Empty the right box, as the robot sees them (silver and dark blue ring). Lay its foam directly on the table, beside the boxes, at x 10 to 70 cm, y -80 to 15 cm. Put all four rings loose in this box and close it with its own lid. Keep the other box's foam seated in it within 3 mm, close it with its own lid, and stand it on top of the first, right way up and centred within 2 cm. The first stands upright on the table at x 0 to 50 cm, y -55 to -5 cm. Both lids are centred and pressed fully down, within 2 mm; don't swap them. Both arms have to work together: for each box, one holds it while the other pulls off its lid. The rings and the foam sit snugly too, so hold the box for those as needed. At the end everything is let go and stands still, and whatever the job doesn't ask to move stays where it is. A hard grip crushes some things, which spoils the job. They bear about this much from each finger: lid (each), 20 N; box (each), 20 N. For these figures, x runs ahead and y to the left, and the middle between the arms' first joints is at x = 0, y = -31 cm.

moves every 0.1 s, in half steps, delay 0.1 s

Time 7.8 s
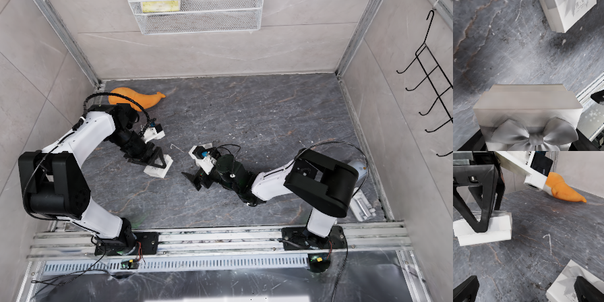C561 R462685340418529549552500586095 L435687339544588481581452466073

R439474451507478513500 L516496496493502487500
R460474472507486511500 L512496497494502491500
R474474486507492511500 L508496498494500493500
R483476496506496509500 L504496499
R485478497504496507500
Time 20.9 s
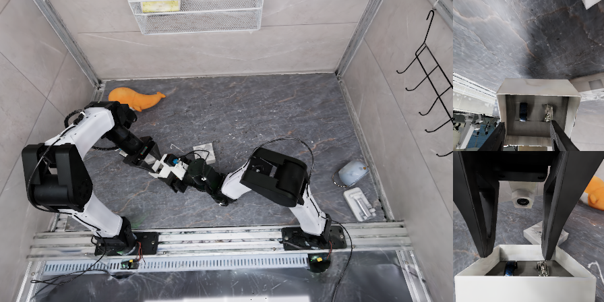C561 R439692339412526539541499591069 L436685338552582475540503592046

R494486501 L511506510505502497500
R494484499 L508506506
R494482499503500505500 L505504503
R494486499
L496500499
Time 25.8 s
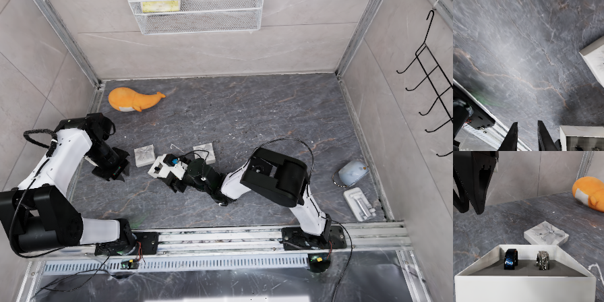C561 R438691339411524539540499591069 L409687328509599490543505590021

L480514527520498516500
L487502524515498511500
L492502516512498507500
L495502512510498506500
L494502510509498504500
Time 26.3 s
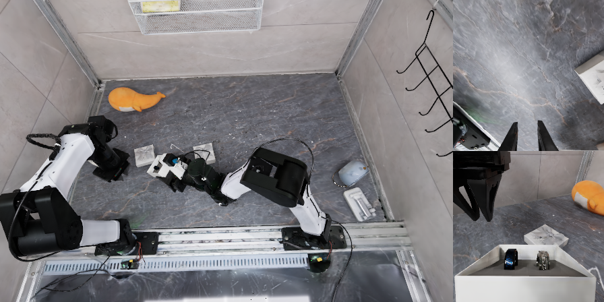C561 R438690339411523540540499591069 L406690331502600497542502591021

L496502507507498502500
L499502502
hold
hold
hold
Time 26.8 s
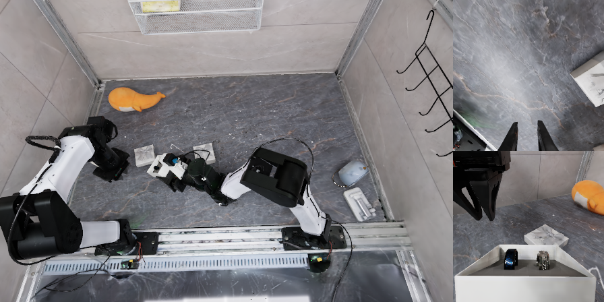C561 R438690339411523540540499591069 L406690332500600500541500591021

hold
hold
L507486502493500489525
L514470505489498478525
L532444513479500456513
L549428517471500439500
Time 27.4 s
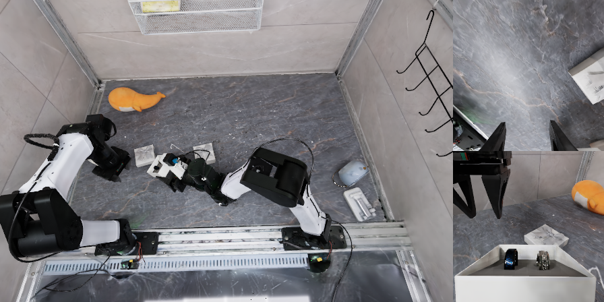C561 R438690339411523539540499591069 L406688333504600498540500592045

L579436520466504426500
L605448516462506419500
L616464513465506422500
L613472516472504426500
L598474514482502441500
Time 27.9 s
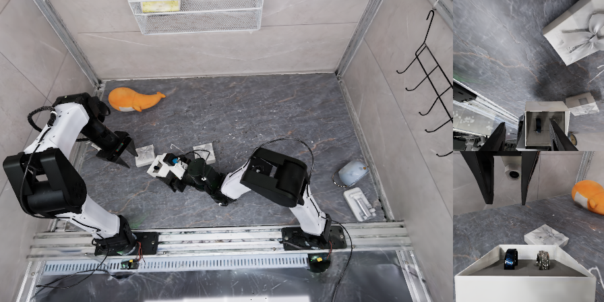C561 R438690339411523539540499591069 L417680341540590482540500592045

L577476514490500449500
L551478508494500465500
L532480505494500475500
L521482501496500482500
L516486500495500487500
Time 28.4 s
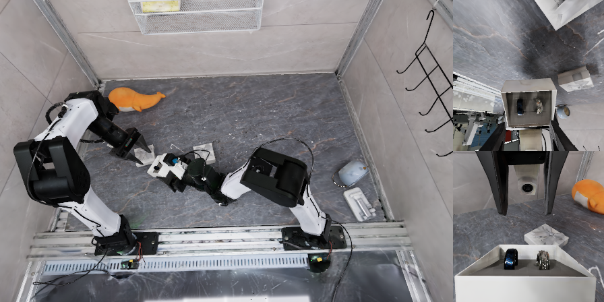C561 R438690339411523539540499591069 L427679343557579478541496591045

L514488499495500489500
L514488499493500489500
L512490497496500491500
L508494498496500493500
L505496497
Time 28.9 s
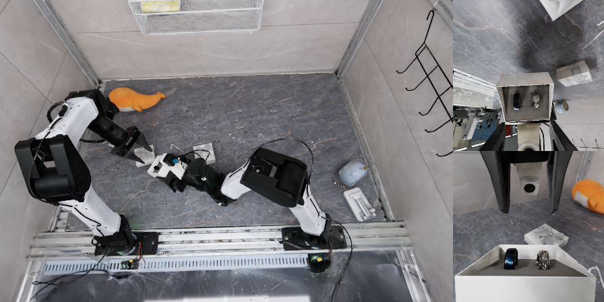C561 R438690339411523539540499591069 L429677343561576477540495591045

hold
hold
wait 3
L507514496497500503500
L517526492493502504500
L524538488491500504500
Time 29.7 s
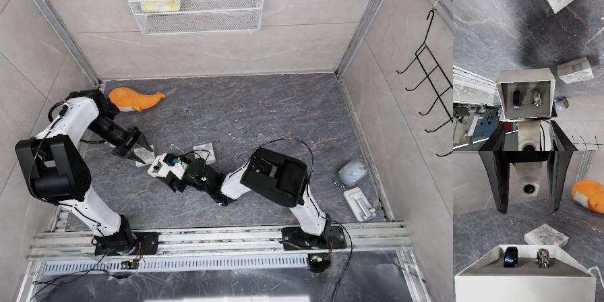C561 R438690339411523539540499591069 L430677343562575476541496591045

L526548488491498504500
L522544491493496504500
L520540497499494504500
L516532500500494502500
L513528501500494502500
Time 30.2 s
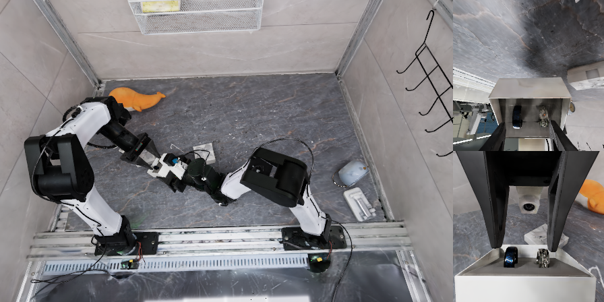C561 R438690339411523539540499591069 L435683340560574470543501590045

L507516502502494501500
L503512503502494501500
L500508502
L500506500
L502506500
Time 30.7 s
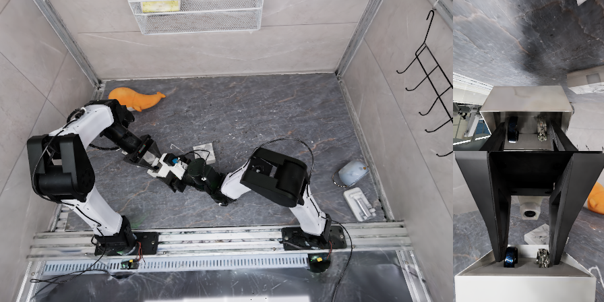C561 R438690339411523539540499591069 L436686340560575471542501591045

L501506498
hold
hold
hold
L500496502
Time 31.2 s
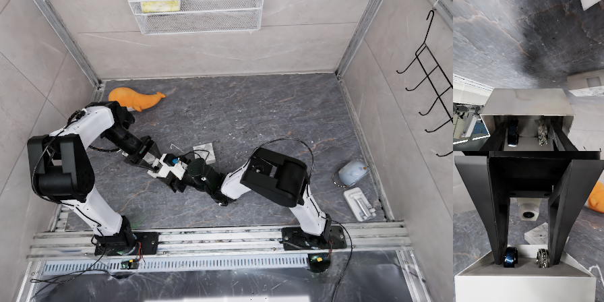C561 R438691339411524539540499592069 L436687340560575472541501591045

hold
hold
hold
L500498500500502500495
L500498500500500500495
L500498500500500500490
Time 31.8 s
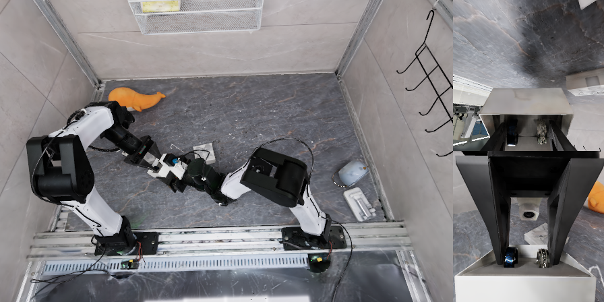C561 R438691339411524539540499592069 L436686340560575473540501591042

L500498500500500500490
L500498500500500500490
L500500500500500500490
L500500500500500500490
L500500500500500500490
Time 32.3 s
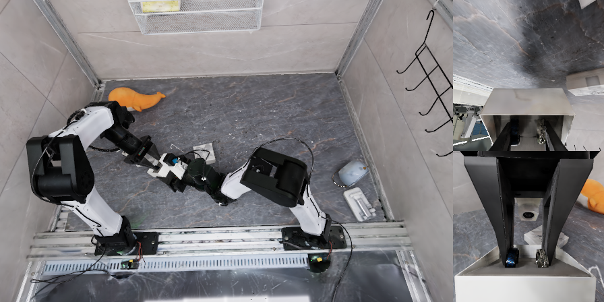C561 R438691339411524539540499591069 L436686340560575473540501591032

L500500500500500500505
hold
L498494500501500506500
L498490500504500509500
L496486501505500513500
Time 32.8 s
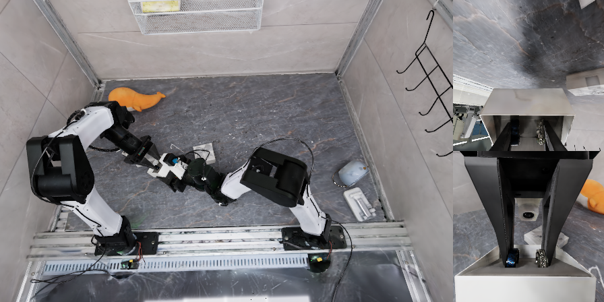C561 R438690339411523539540499591069 L436686340560575473540501592032

L497484503506502515500
R500506500 L497484503506502515500
R502510500 L496484501506500515500
R502510500 L496486501503500512500
R502512500 L498490500502500508500
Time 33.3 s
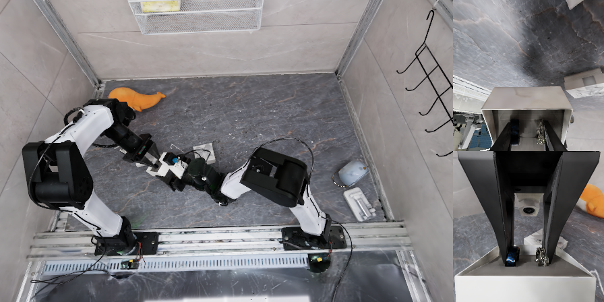C561 R438689339411521540541499591069 L436684340553581476541500591032

R501514498499500494500 L500492500
R501514498499500494500 L500494498
R502512500 L500494500
R504512501 L500492500
R504510499 L500492500
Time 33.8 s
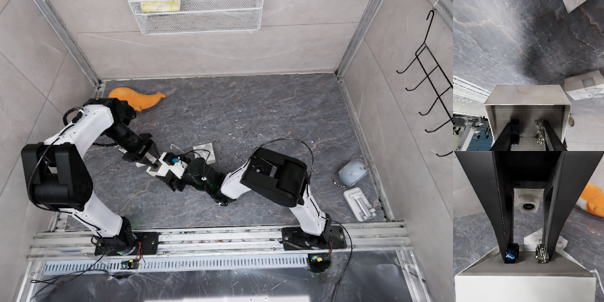C561 R438689339411522540541499591069 L436684340551583476541501591032

R502508500 L501494498
R502508500 L503496497
R502508500 L503496497
R502506500 L503496497
R502506500 L503496497
R502506500 L503496497
R502506500 L503496497
R502508500 L503496497
R502506500 L503496497
R502506500 L503496497
R502506500 L503496497
R502506500 L494490501499498496500
R502508500 L487482505497498495500
R502508500 L479472507497498495500
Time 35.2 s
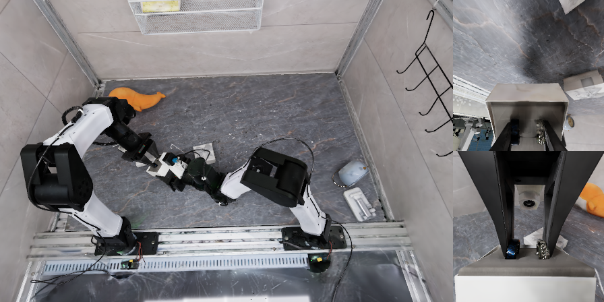C561 R438689339411522540541499591069 L435683341550583477541501591032

R502512500 L476466510497498495500
R501510498 L467460510501500494500
L458458512507502494500
R496484501504498507500 L422488494509502522500
R496480501504498509500 L395512472510502551500
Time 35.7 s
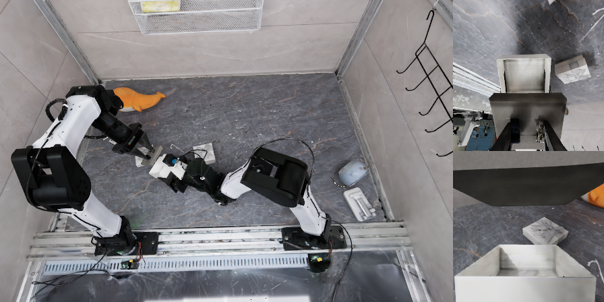C561 R439693339413528540541499591069 L431672343555582481539495592031

R496478499504498509500 L379542449516504574500
R496480499504498509500 L365566442521502588500
R496482499502498508500 L374602462522500583500
R496488501501500506500 L381622494525498576500
R498494499 L402614519523496562500
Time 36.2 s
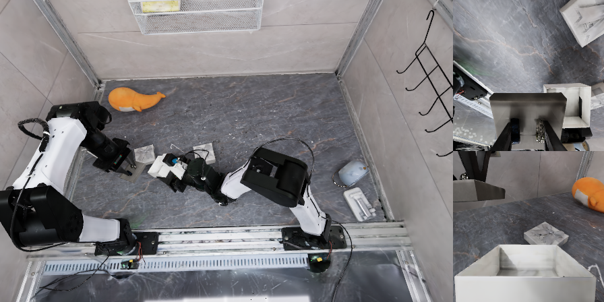C561 R438691339411525539540499591069 L417676329525596489543499590031

L418594536523496552500
L435558546522496540500
L447536546520496530500
L456524539514496525500
L462522530511496522500
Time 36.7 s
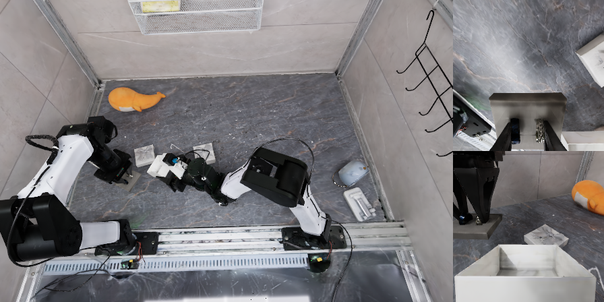C561 R438690339411523539540499592069 L410688328509600496543500590031

L462522523507496519500
L464522521507496519500
L468518520506496517500
L474514519505496513500
L481510515502498510500
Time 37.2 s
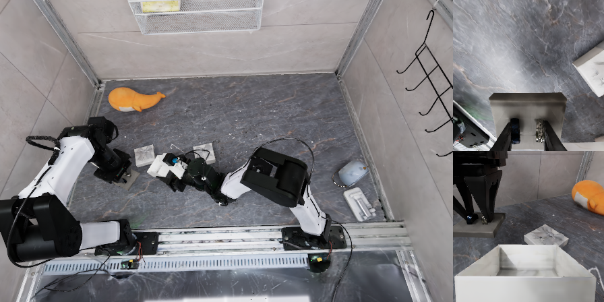C561 R438690339411523539540499592069 L408689330503600499543500590031

L488506509
L495504503
hold
hold
hold
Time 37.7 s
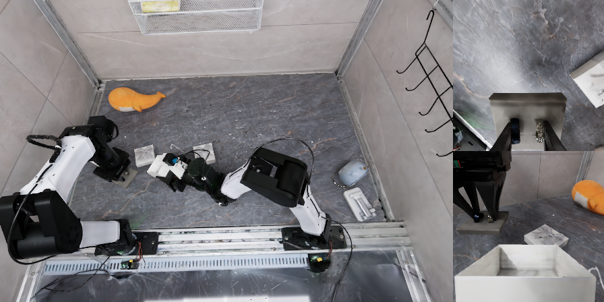C561 R438690339411523539540499591069 L406690332499600500542500591031

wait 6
R495510503495500489509 L503518497500500498509
R487520505491500478500 L503538497
R481530509484502469500 L502552500
R478530509483502465500 L502552510
R487544507487502472500 L502544518508500500500
R495558503491500480500 L501538522510500500500
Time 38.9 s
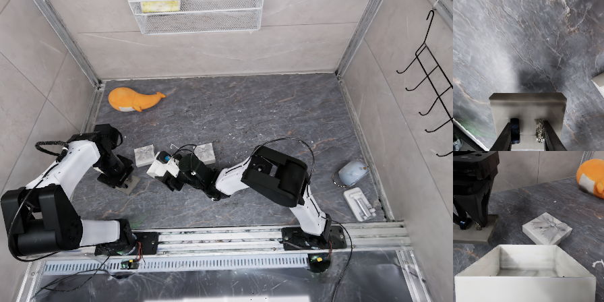C561 R435695341416538538541500591069 L406699329500600495542504591031

R502564500495500487500 L502528524510500500500
R500552500496500493500 L501524522510500500500
R500520500 L501512520508500500500
R501506498 L502506516508500500500
R505512497 L502500516506500499500
